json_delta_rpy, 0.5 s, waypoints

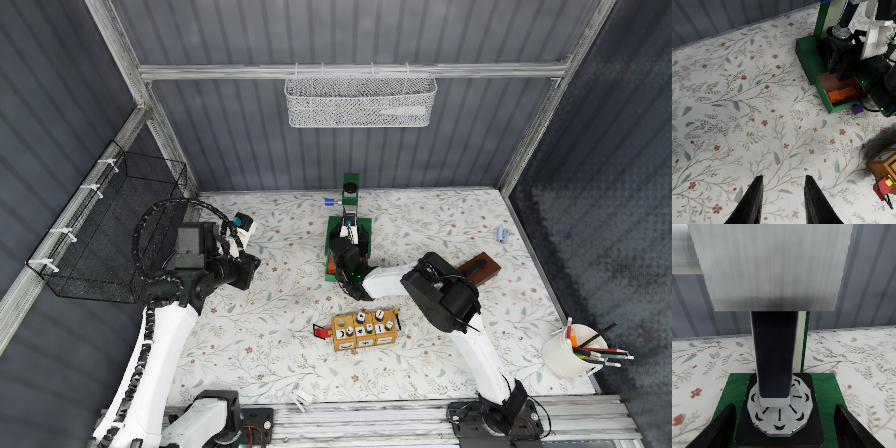R 498 3 105, 98 -12 -15, -12 -99 0, 69. L 295 248 244, 65 -30 -70, -42 -91 0, 28. Camera -122 54 880, 63 -1 -77, -2 -100 -1

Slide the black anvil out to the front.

{"right": {"position": {"x": 1.8, "y": 2.5, "z": 0.3}, "rotation": {"roll": 0.4, "pitch": 0.2, "yaw": 0.9}, "grip": 0.37}, "left": {"position": {"x": -0.3, "y": 0.7, "z": -0.1}, "rotation": {"roll": 0.3, "pitch": 0.2, "yaw": 0.1}}}
